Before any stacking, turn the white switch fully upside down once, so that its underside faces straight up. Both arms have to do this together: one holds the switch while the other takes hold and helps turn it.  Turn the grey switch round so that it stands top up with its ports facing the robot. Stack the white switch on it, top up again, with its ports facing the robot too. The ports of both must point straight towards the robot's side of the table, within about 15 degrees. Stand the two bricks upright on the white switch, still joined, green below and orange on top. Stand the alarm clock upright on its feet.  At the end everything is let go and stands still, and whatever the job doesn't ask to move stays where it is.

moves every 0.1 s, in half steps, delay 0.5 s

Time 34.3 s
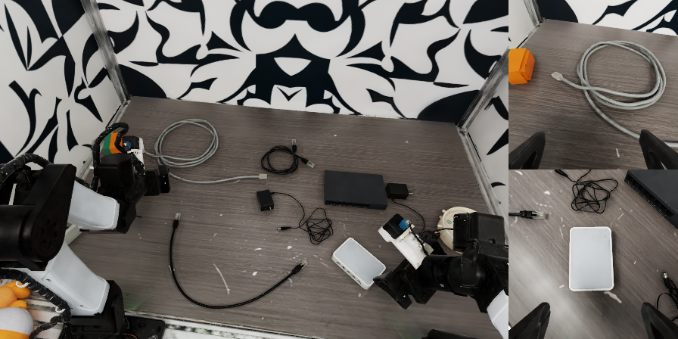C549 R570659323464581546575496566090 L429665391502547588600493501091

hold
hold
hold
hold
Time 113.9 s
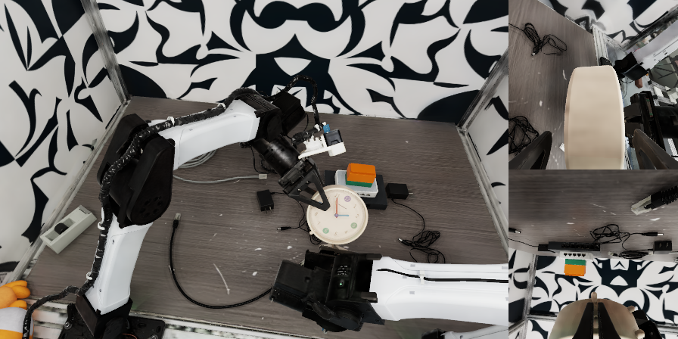C549 R539651329518558579402506517006 L536636345571545446483437425078

L500502498498500500460
L500502498498500500467
L500502498498500500486
L500502500498500500487
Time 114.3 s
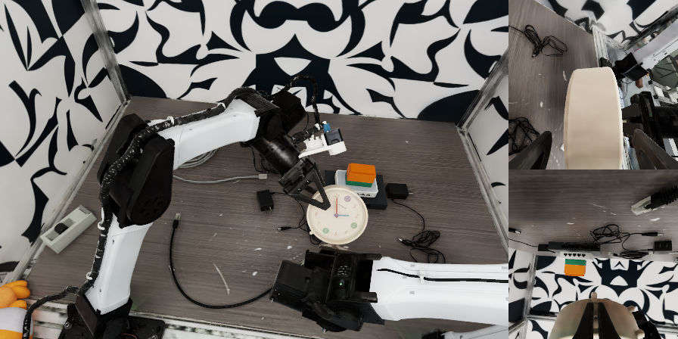C549 R539651329518558579402506517006 L536636345571545446482437424078

L500502498498500500487
R500500500500500500528
R500500500500500500528
R500500500500500500520
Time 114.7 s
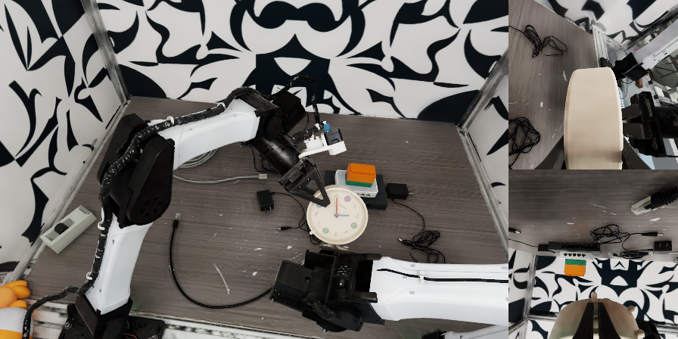C549 R539651329518558579402506517006 L536636345571545446482437424040

hold
hold
hold
R495486474
R488468451
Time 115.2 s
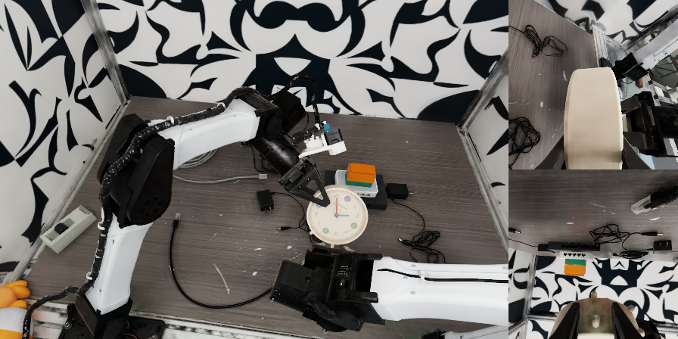C549 R539650329518558579402506517033 L536636345571545446482437424040

R483452432
R489446429
R508464453500508496500 L520502498506504487490
R521482475499510494500 L537504493515510474490
R525496491499510494500 L553508491522514463490
R516500496499508494500 L565506486525518455490
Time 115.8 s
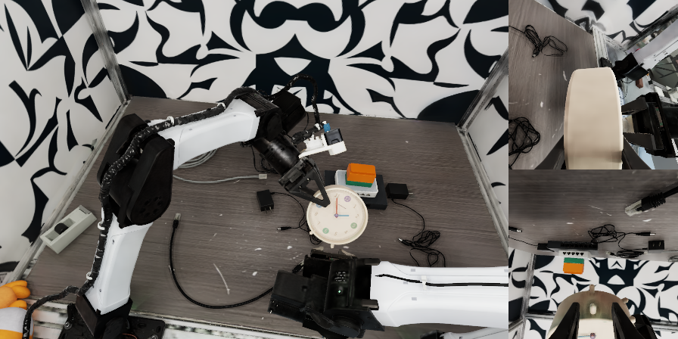C549 R536648325515559580401506514033 L536636345571545446482437424040

R510500497498506496500 L571510487526522448490
R506500497 L573516491527522444490
L574530495527522444490
L572546493528522446490
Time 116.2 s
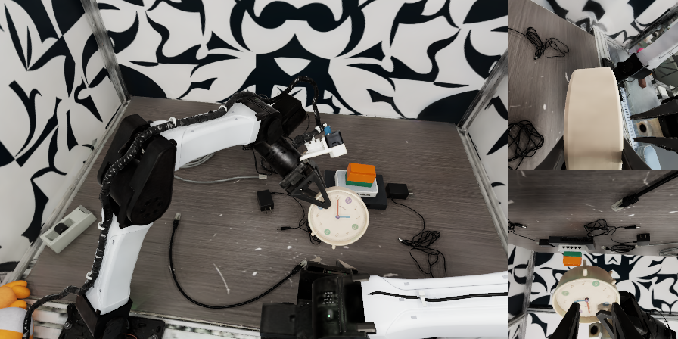C549 R534642318514558580401505514033 L538638346572544447479441422040

R502504498 L568552494526520448490
L562550494526520450490
L550544496523516457490
L540540497520514463490
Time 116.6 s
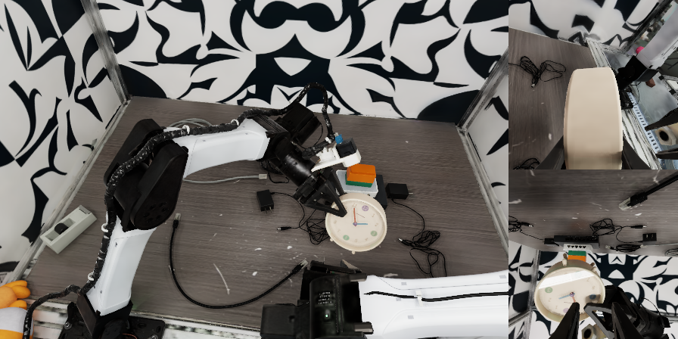C549 R536642318517558580402506517033 L547640343576536445461457419040

L528538497513510474490
L520538498510508481490
L512540497506506487490
L507540495503506492490
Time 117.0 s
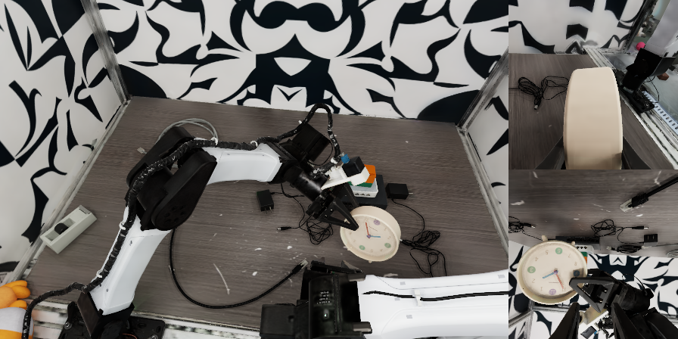C549 R536642317518558579402507518033 L557649342577527442448474419040

L505534493501506494490
L505532495501504494490
L505530493501504494490
L505530493501504496490
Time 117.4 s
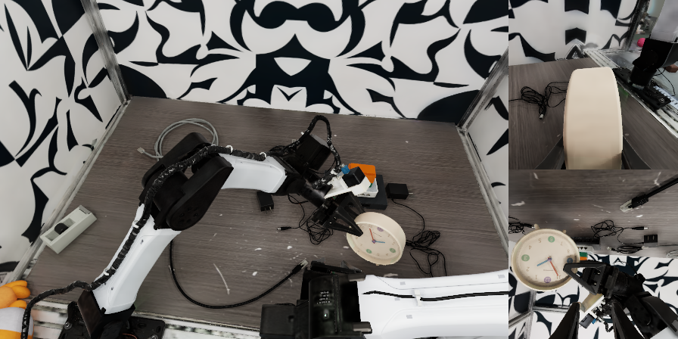C549 R536642317518559579402507518033 L560655342578522441443485419040

L505532495
L505534493
L505534495
L505526495501504496490
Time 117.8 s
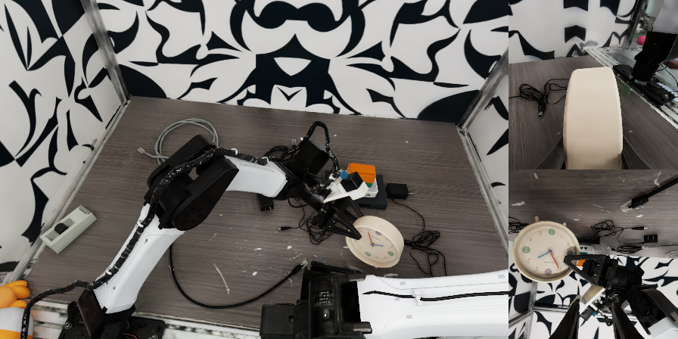C549 R536642317518559579402507518033 L560658342578521441442487419040

L503520494501504496490
L503516494501504496490
L503514494501504496490
L503514494501504496490
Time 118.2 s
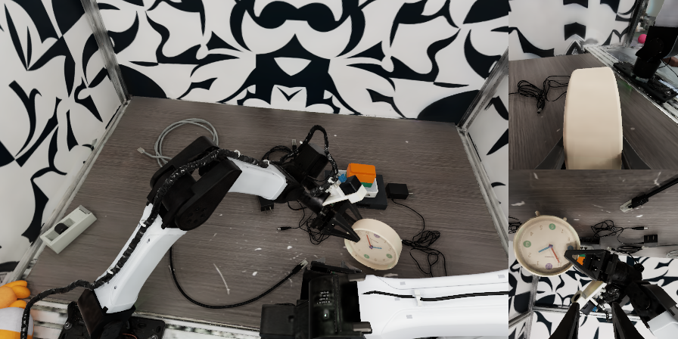C549 R536642317518559579402507518033 L560661342578521441442487420040

L503514494
L503514494
L503510496
L502508498
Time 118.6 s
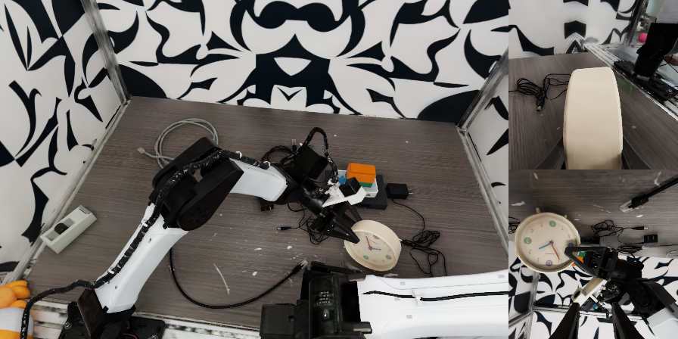C549 R536642317518559579402507518033 L561662342578521441442487420040

L502506500
L500506500
L500506502
L500506502
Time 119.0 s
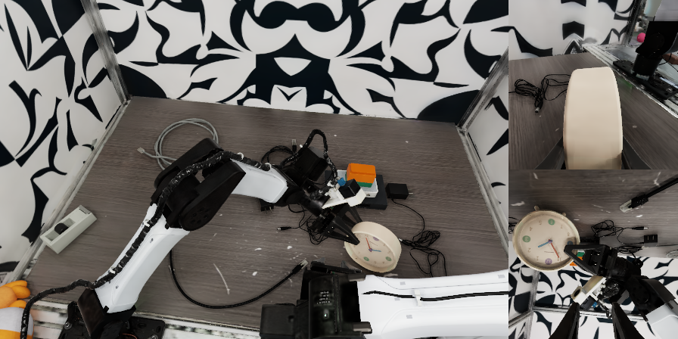C549 R536642317518559579402506518033 L561663342577520439441488420040

L500506502
L500506502
L500506502
L500506500
L500504502
L500504502
L500504502500498502535
L500504502498498502535
L502504502500498502523
L502494504
L502490504
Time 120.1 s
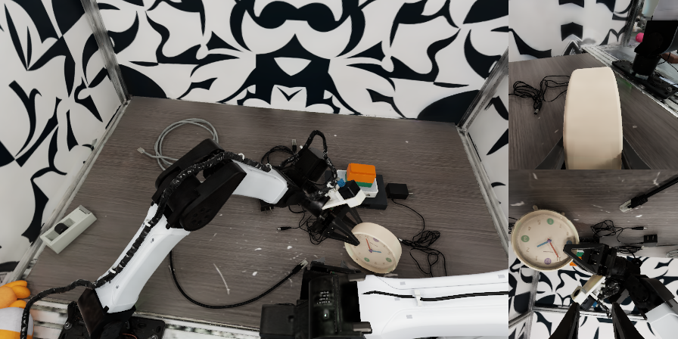C549 R536642317518559579402506518033 L561663341577520439440489421040

L502490504
L486476514
L471462526
L458450535
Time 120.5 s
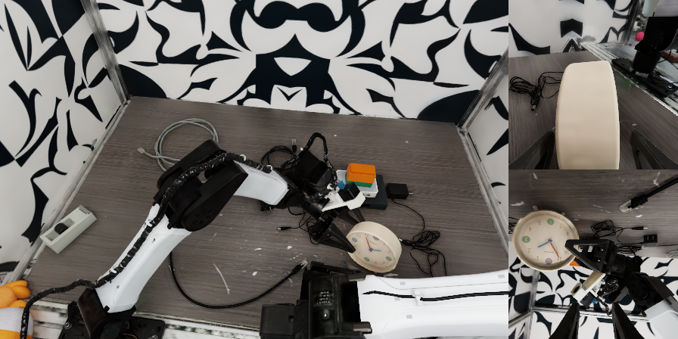C549 R536642317518559579402506518033 L561665341576520439440487421074

L449430545503500494500
L451408544505502489500
L456396534504504487500
L466390516502506488500
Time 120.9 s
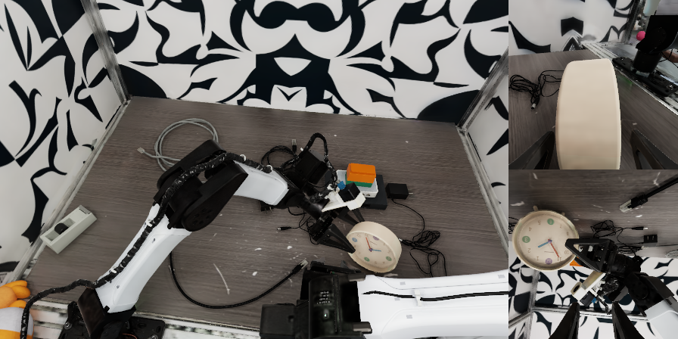C549 R536642317518559579402506518033 L560666341576521439441486421074

L472390503501508490500
L480412498499508490500
L483430496499506490500
L483448496497504490500
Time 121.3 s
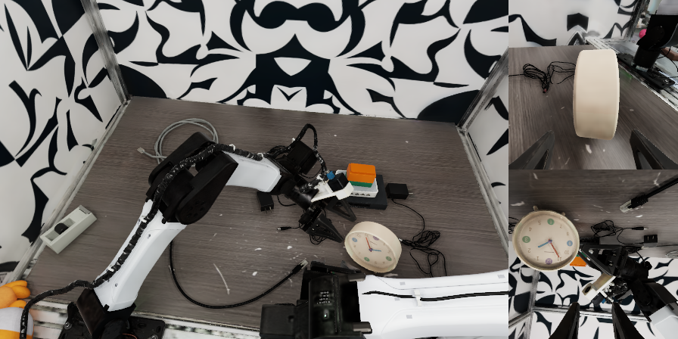C549 R536642317518559579402507518033 L554663348577524441443485419074

L486454498497502490500
L488454499499502490500
L488454499499502490500
L490458499499502490500
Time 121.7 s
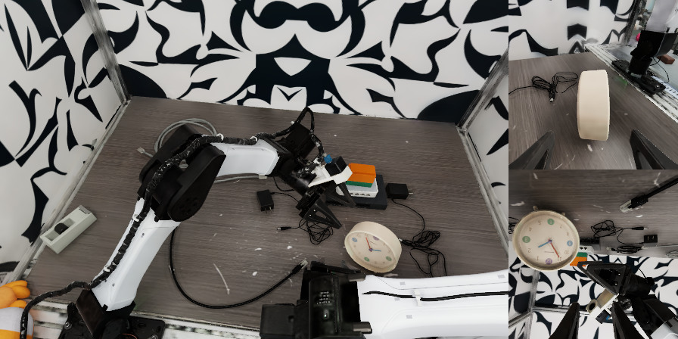C549 R536642317518559579402507518033 L552654350577524440442487420074

L492474497497502494500
L496492497
L500506498
L500510500
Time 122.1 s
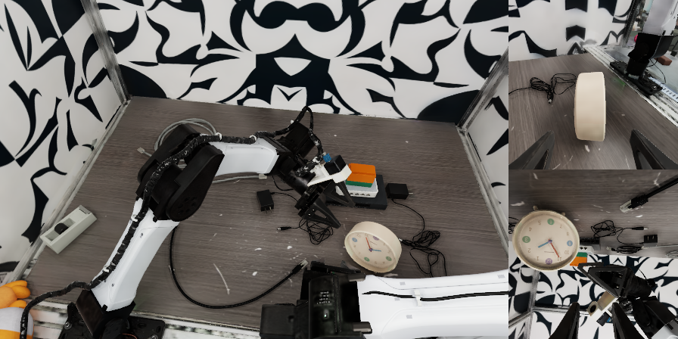C549 R536642317518559579402507518033 L551653350577523440441487420074

L500510500
L500510500
L502510500
L500510500
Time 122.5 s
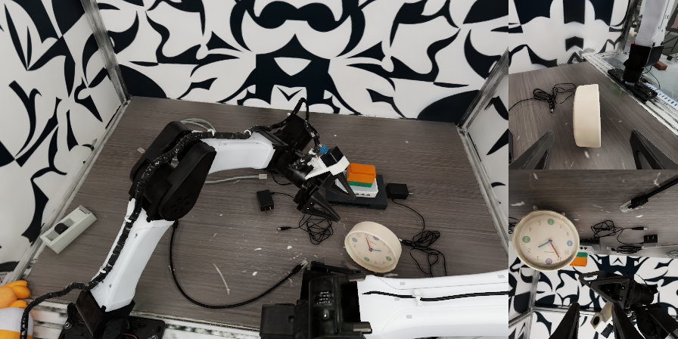C549 R536642317518559579402507518033 L550647350577519439440490421074

L500510500
L500510500
L500510500
L500510500
L502508500
L502508500
L502508500
L502508500
L502508500
L502506500
L502506502
L500504502
hold
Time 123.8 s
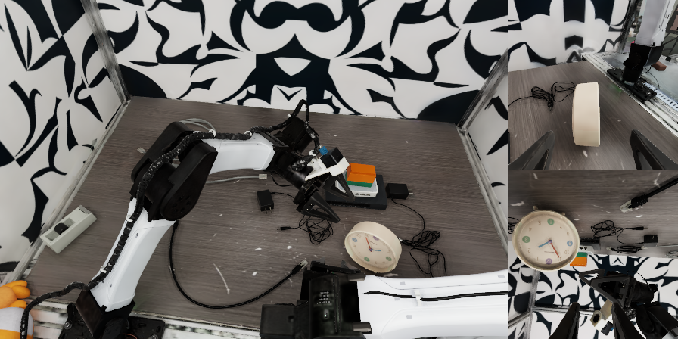C549 R536642317518559579402507518033 L550648349577519439440488421074

done
